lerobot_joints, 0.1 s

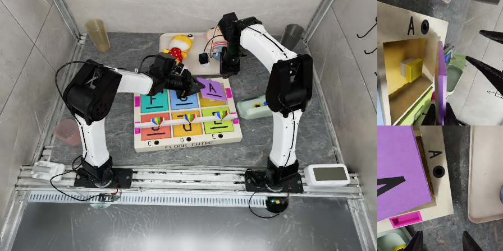R joints 22 119 106 -67 0 -67, 415 -138 123, 16 7 -98, 99 -3 16, 43. L joints -32 111 59 15 43 -72, 345 -42 108, 14 -89 -43, 23 -39 89, 8. Camera -197 -1 840, 45 1 -89, 2 -100 1
{"right_j1.pos": 22.0, "right_j2.pos": 118.8, "right_j3.pos": 106.0, "right_j4.pos": -66.6, "right_j5.pos": -0.3, "right_j6.pos": -67.2, "right_grip.pos": 47, "left_j1.pos": -31.6, "left_j2.pos": 110.6, "left_j3.pos": 59.4, "left_j4.pos": 14.6, "left_j5.pos": 43.2, "left_j6.pos": -71.5, "left_grip.pos": 8}

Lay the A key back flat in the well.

{"right_j1.pos": 22.0, "right_j2.pos": 119.0, "right_j3.pos": 105.6, "right_j4.pos": -66.3, "right_j5.pos": -0.2, "right_j6.pos": -67.1, "right_grip.pos": 48, "left_j1.pos": -31.7, "left_j2.pos": 111.3, "left_j3.pos": 58.3, "left_j4.pos": 17.2, "left_j5.pos": 43.5, "left_j6.pos": -71.1, "left_grip.pos": 0}
